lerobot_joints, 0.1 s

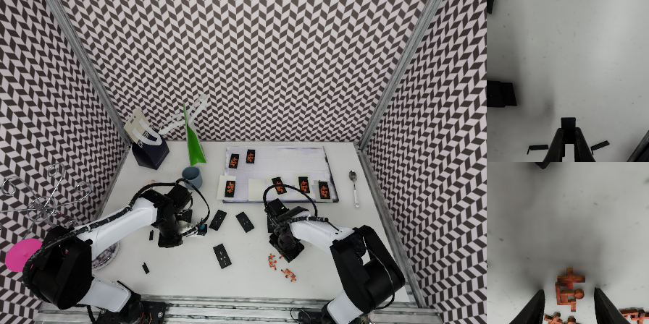R joints 32 92 49 -46 0 79, 213 -168 13, 0 0 -100, -72 -69 0, 46. L joints -26 85 54 -61 0 56, 211 205 63, -3 1 -100, -99 -14 3, 12. Camera -102 -61 881, 64 5 -77, 6 -100 -2
{"right_j1.pos": 32.4, "right_j2.pos": 92.4, "right_j3.pos": 49.2, "right_j4.pos": -45.8, "right_j5.pos": 0.0, "right_j6.pos": 78.6, "right_grip.pos": 49, "left_j1.pos": -25.7, "left_j2.pos": 84.8, "left_j3.pos": 54.4, "left_j4.pos": -60.6, "left_j5.pos": -0.4, "left_j6.pos": 56.3, "left_grip.pos": 13}

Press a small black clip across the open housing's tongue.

{"right_j1.pos": 32.4, "right_j2.pos": 92.4, "right_j3.pos": 49.2, "right_j4.pos": -45.8, "right_j5.pos": 0.0, "right_j6.pos": 78.6, "right_grip.pos": 49, "left_j1.pos": -32.7, "left_j2.pos": 88.4, "left_j3.pos": 58.8, "left_j4.pos": -60.2, "left_j5.pos": -0.9, "left_j6.pos": 41.5, "left_grip.pos": 5}
